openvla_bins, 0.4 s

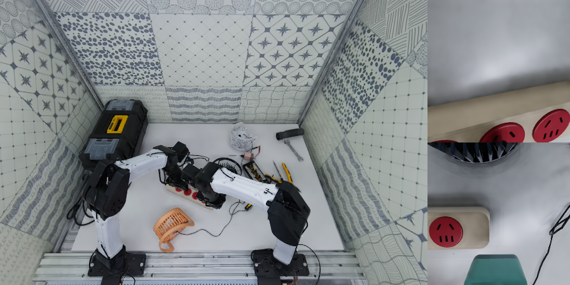R 1 235 796, 10 51 85, 91 29 -29, 39. L -127 212 900, 30 71 64, 87 7 -48, 0. Camera 884, 0 -62 -78

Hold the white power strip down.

148 150 120 92 114 135 0 125 109 108 129 128 128 86
